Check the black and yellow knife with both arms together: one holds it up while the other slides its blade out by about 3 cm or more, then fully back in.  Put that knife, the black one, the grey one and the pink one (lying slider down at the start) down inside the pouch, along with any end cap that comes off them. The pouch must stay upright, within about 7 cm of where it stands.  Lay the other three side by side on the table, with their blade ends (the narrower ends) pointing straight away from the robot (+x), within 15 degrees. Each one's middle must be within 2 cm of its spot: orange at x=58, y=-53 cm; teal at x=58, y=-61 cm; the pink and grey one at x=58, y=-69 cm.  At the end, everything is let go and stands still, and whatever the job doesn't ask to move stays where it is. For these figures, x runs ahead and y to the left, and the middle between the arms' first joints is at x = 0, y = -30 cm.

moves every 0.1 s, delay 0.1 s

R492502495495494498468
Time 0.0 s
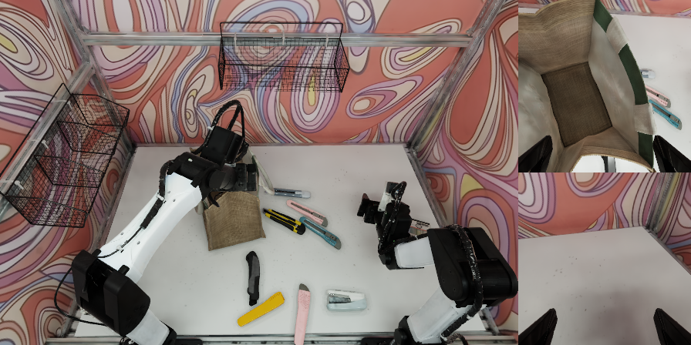C551 R596698385517531594598501481092 L483658374521580557598482490092

R485503490489489496468
R478504485485484494482
R475502484483481493500
R473506483481480492500
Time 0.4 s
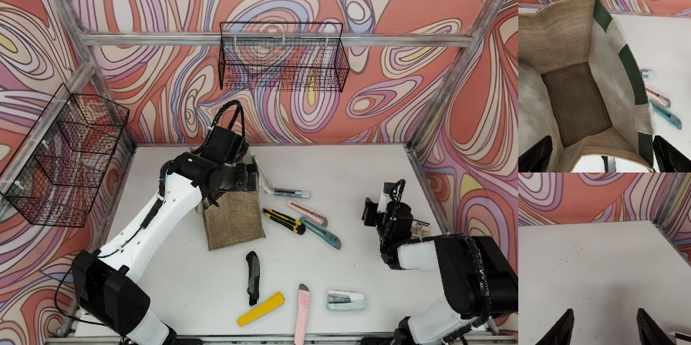C551 R593698382509540591600496492060 L483658374521580557598482490092

R471509483480479492500
R469509481479478492500
R470509480479478492500
R470508479479478492500
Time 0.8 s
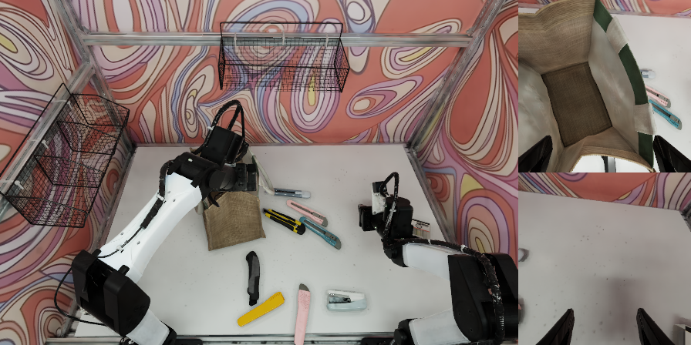C551 R585700378496557582599490512060 L483658374521580557598482490092

R471508478480478492500
R472507477480478492500
R472506476480478493500
R472504476480479493500
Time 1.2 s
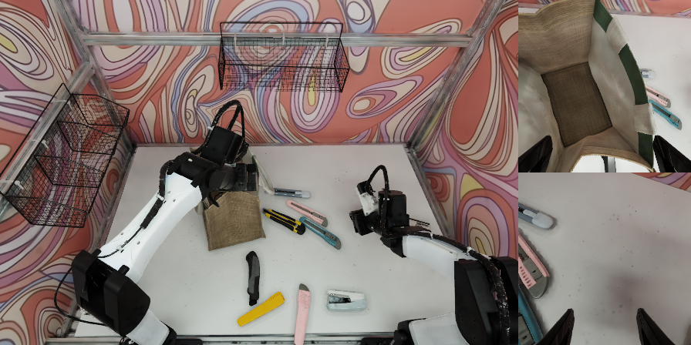C551 R577702374485572568593488533060 L483658374521580557598482490092

R472505475480479493500
R473509473478479492500
R475513471477479492500
R483511476482484494500
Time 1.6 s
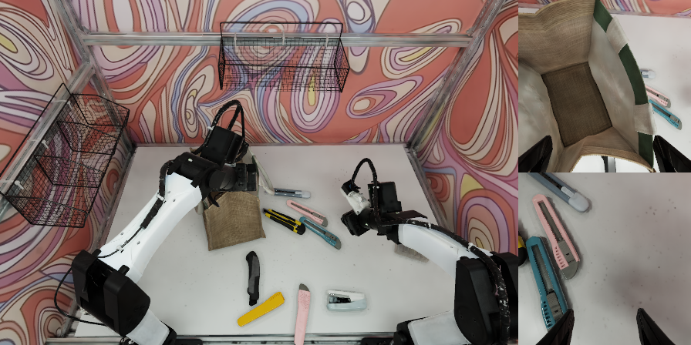C551 R569702370479583551584489553060 L483658374521580557598482490092

R485509477484485495500
R486507479485486496500
R484505481486486496500
R487503485489490498500
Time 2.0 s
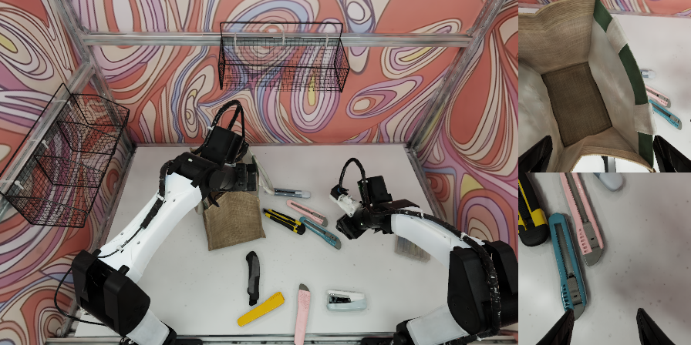C551 R565704366477590537576493564060 L483658374521580557598482490092

R490502485490491498500
R491502486490492498500
R489501487491491498500
R488501487491491498500
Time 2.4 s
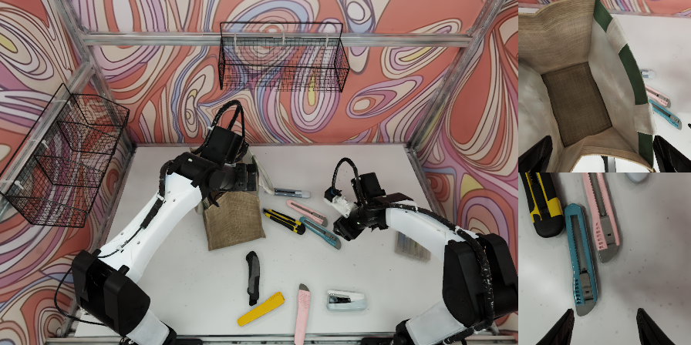C551 R562705364478593529572495570060 L483658374521580557598482490092

R489502486491491498500
R490502487491492498500
R493501489492494499500
R495500491494496500500
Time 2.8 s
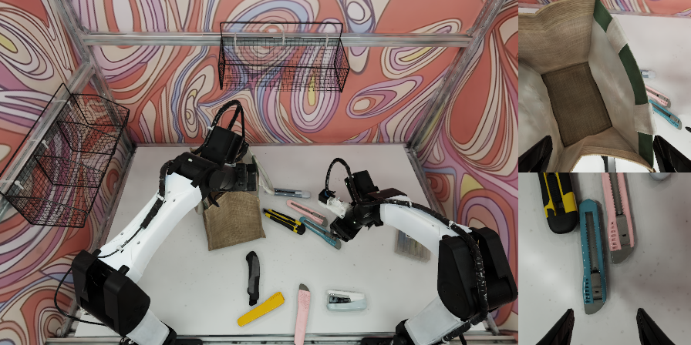C551 R560706362478595522567498574060 L483658374521580557598482490092

R497499492495497500500
R497499493496497501500
R497499494497498501500
R496499495497498501500
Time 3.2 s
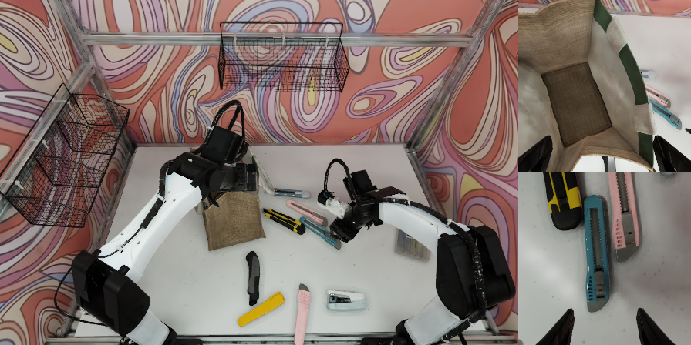C551 R560706361478595520566499575060 L483658374521580557598482490092

R497499496498498501500
R497499497
R498500498
hold
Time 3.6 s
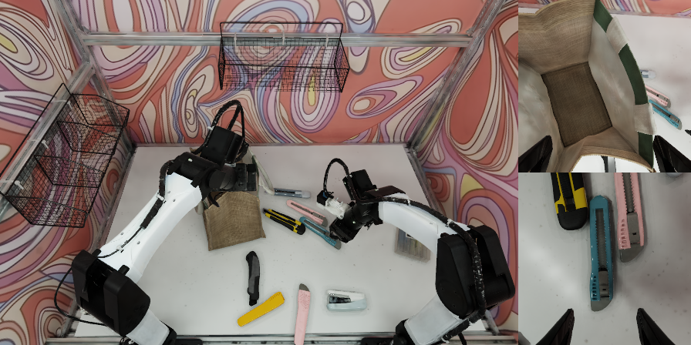C551 R559705361477595519565501576060 L483658374521580557598482490092

hold
hold
hold
R499512501
R497522501
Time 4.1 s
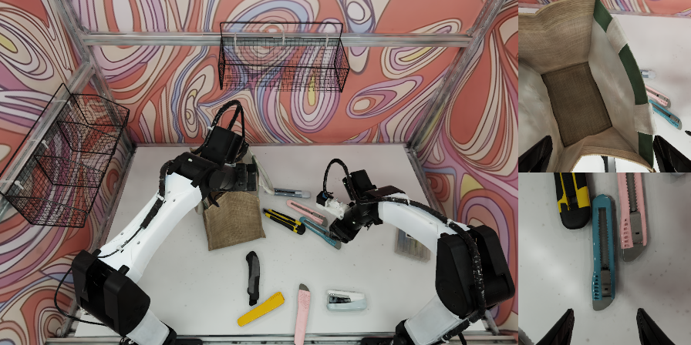C551 R559706360477596518565501576060 L483658374521580557598482490092

R496529501
R497530499
R498521501
R499515503
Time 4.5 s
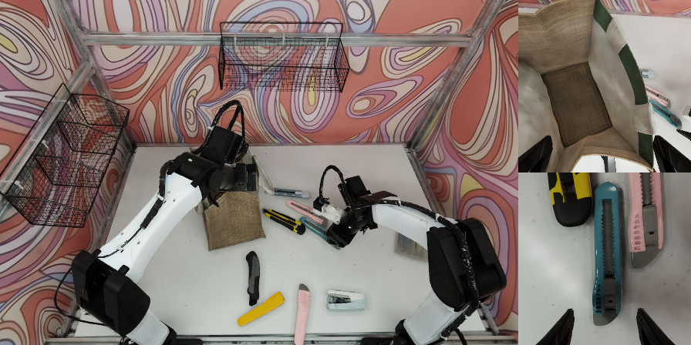C551 R557714360477596516564502577060 L483658374521580557598482490092

R499513504
R500514502
R501516499
R501515498
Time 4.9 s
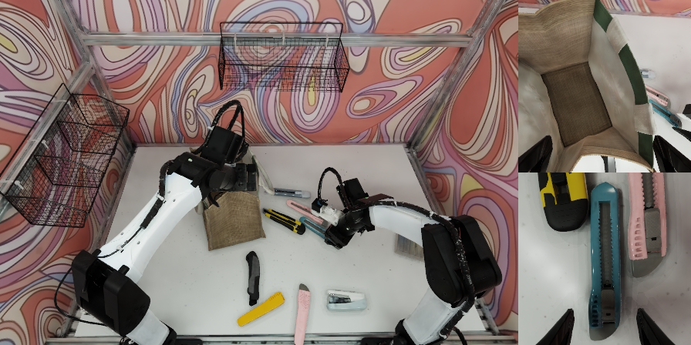C551 R557716361476596518564501577060 L483658374521580557598482490092

R501514498
R501514499
R501511499
R502508498
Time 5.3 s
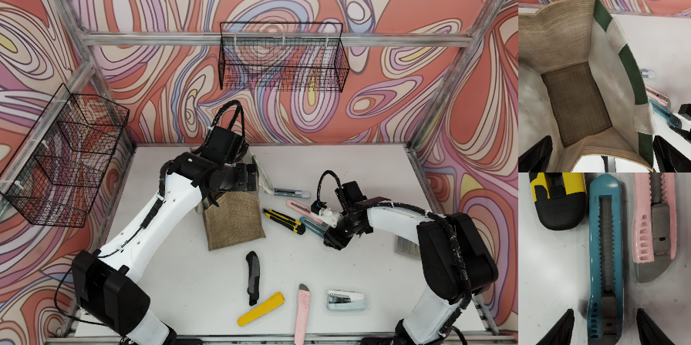C551 R557719361476595518563501577060 L483658374521580557598482490092

R502506498
R502505497
R502505497
R502505497
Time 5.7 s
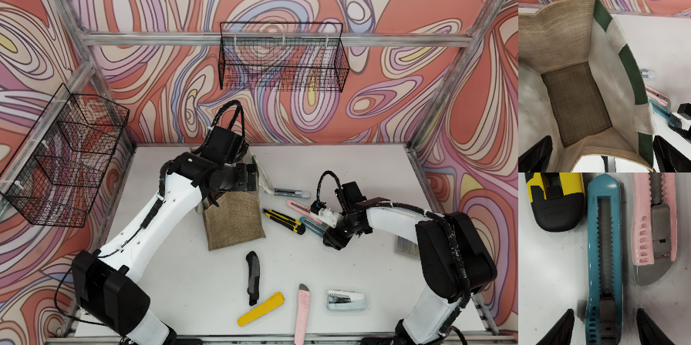C551 R557720361476595518564501577060 L483658374521580557598482490092

R502504497
R501502499
hold
hold
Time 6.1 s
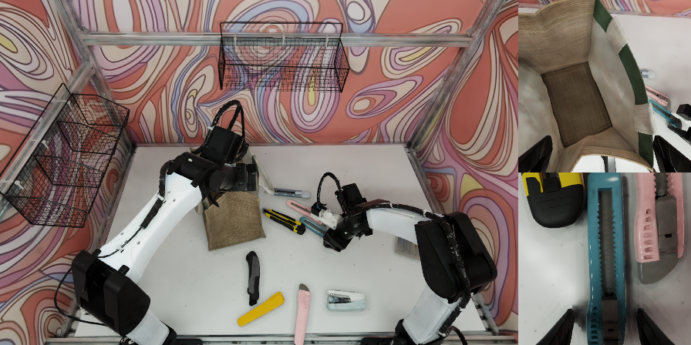C551 R557720361476595518565501576060 L483658374521580557598482490092

hold
hold
R501501499500500499460
R501501499500500499460
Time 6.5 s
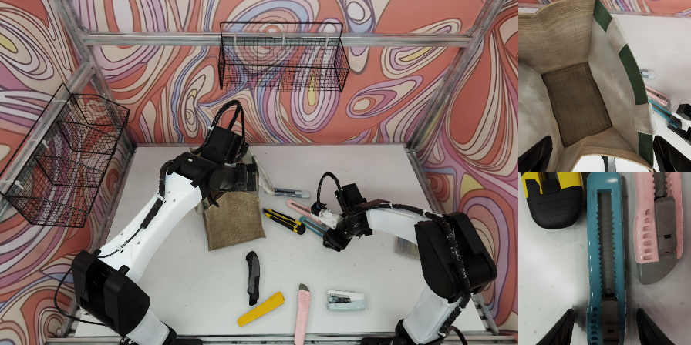C551 R557720361477595519565501576042 L483658374521580557598482490092

R501501499499500499460
R501501498499500499467
R501501498499500500467
R501501498499500500467
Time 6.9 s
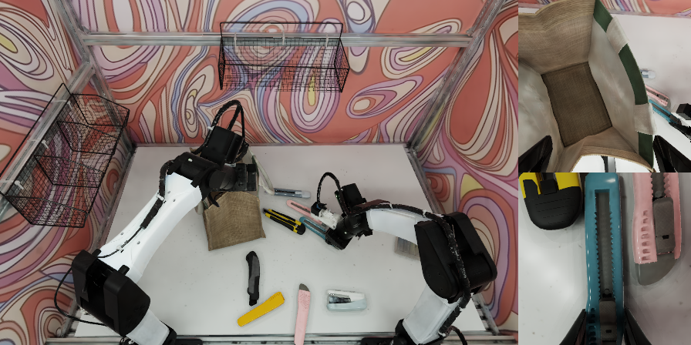C551 R557721361477595519565501576034 L483658374521580557598482490092

R503479501 L502482493499500500465
R504457504 L504465485499500500465
R510455513500505500490 L506467473498500501481
R513459523503510501490 L509481462497500501500
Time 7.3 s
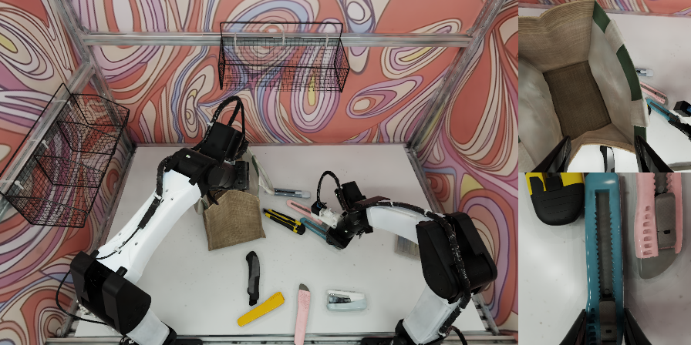C551 R557715361478596516565503576034 L485650372522579557597481489058

R518471526503514501490 L505502454494499504500
R522482528501517500490 L501512454492498505500
R522488533501518500490 L498517458491497505500
R522492535501518501490 L498520463491496506500
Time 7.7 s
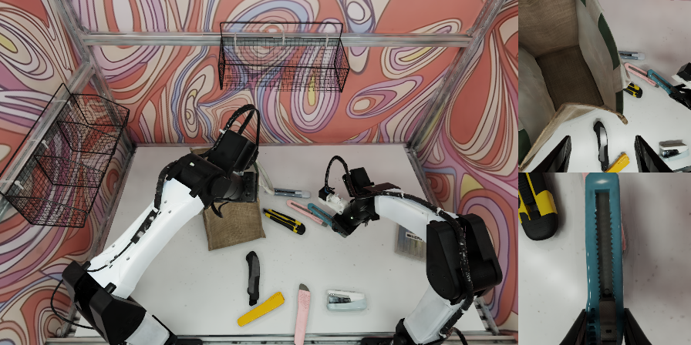C551 R563709369481596520575501566034 L489653358521585549598483487058

R523494536501518501490 L498526466490496506500
R523493536502518501490 L498529468489496506500
R522492538503518501490 L497529470490496506500
R522492538503518501490 L497530472491496506500
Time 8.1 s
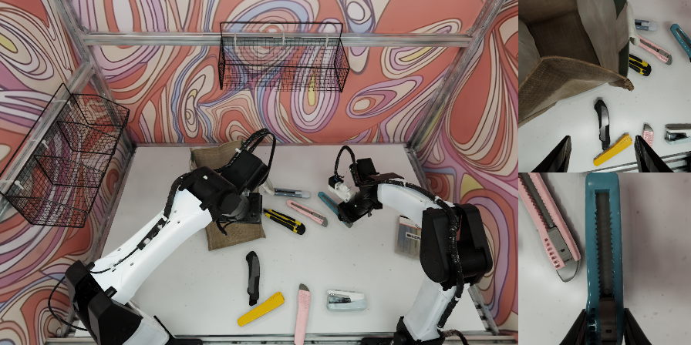C551 R570710378485596522586502551034 L490664348514592538599489490058

R524492538503518500490 L499532473491497505500
R524492538502518500490 L499532474492497505500
R525492538502518500490 L500532477494497504500
R525492538502519501490 L503533479495498502500
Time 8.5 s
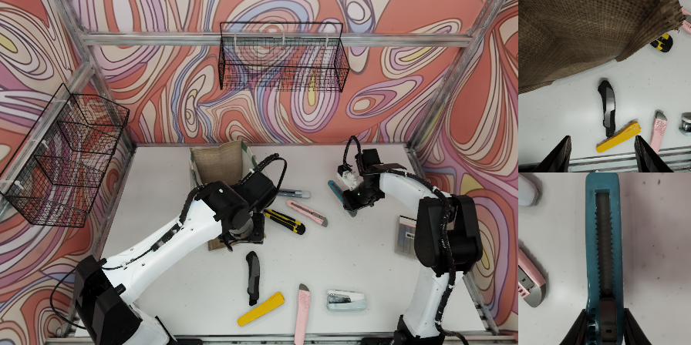C551 R577710388490596525593501536034 L490676339507596527600495492058

R525493536502519500490 L504533481497498501500
R525493535502519500490 L506533483497498500500
R525493535502519500490 L508533484498498499500
R526494534502519500490 L508533486498498499500
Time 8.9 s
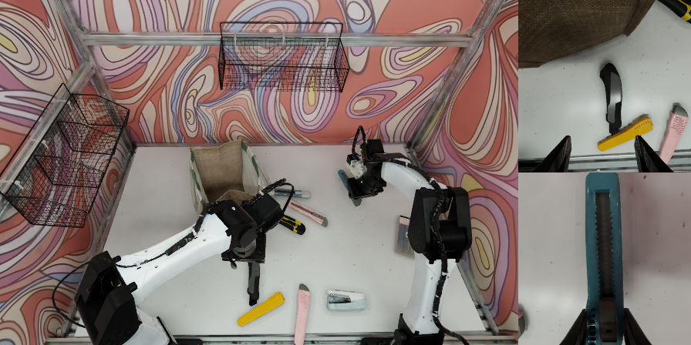C551 R583710398494596527598501519034 L490689332503598521600499492058

R526495533502519500490 L508536485497498500500
R525496529502519500490 L509537486497498500500
R522497526501518500490 L508537486497498500500
R517496519501514500490 L507529490497498500500
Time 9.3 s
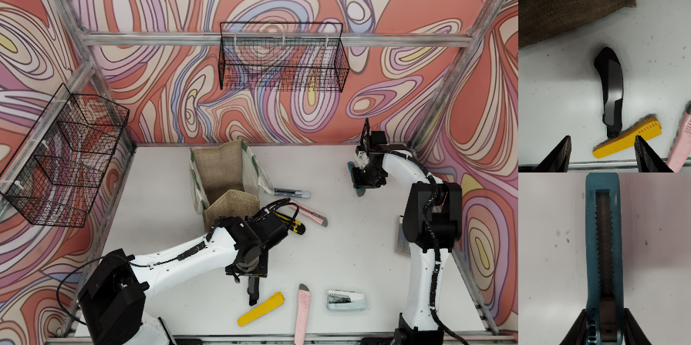C551 R589710407499596528600500502034 L491700327501598518600500492058

R514503515502510500490 L505515495
R512508511502506500490 L505506499
R511512511502504500490 L502503499
R511512513503504500490 L500503498
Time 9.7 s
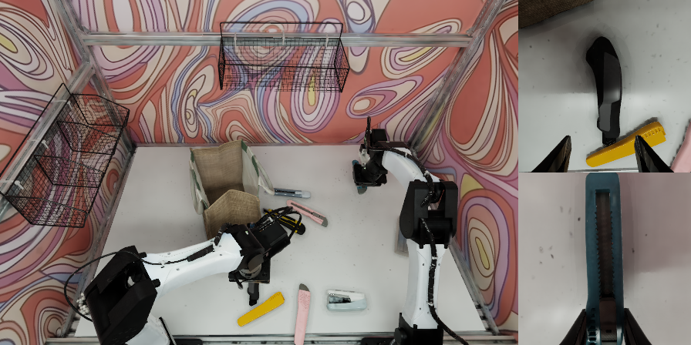C551 R591713409501597526600501495034 L493703326503598517600498494058

R510509514504503500490 L498503497
R508502514504502500490 L498503497
R507501513505502499490 L498503497
R507502512505502499490 L498503497
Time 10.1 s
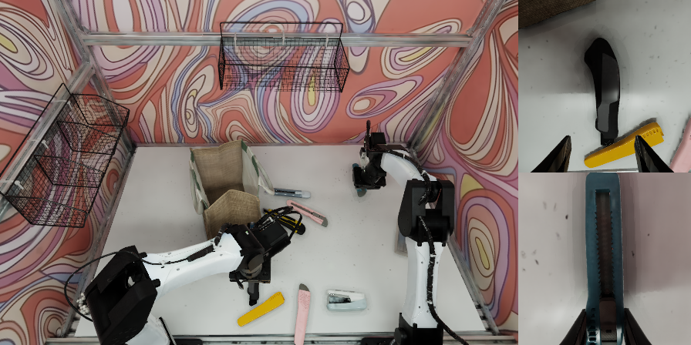C551 R592717409501597525600501494034 L493704326503598517600498494058

R507503512505502499490 L498502498
R506506510504501500490 L498501498
R506507508503501500490 L498500499
R506505508503501500490
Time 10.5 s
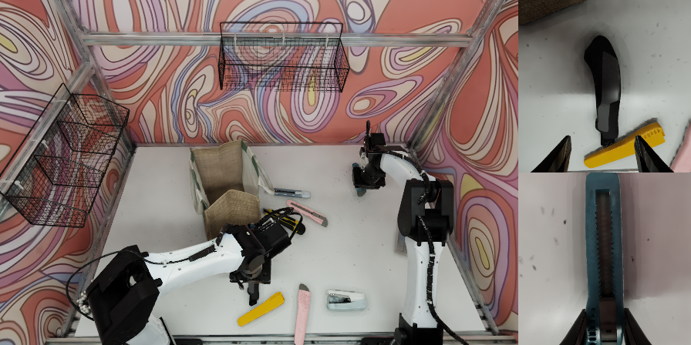C551 R592718410501596526600500494034 L493704326502599517600499494058

R506503508503501500490
R506501508503501500490
R506500507503501500490
R506500507503501500490
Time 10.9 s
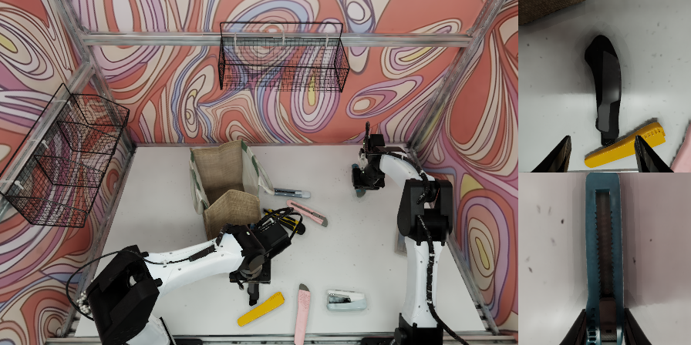C551 R592719410501596526600500494034 L493704326502599517600499494058

R506500507503501500490
R505500506
R503500504
R501500502
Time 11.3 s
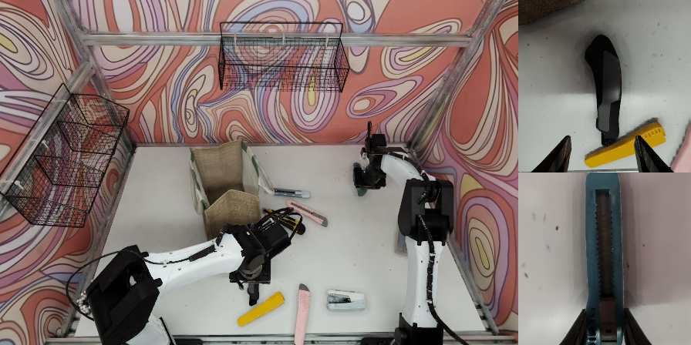C551 R594719412502596528600500493034 L493704326502599517600499494058

hold
hold
hold
hold
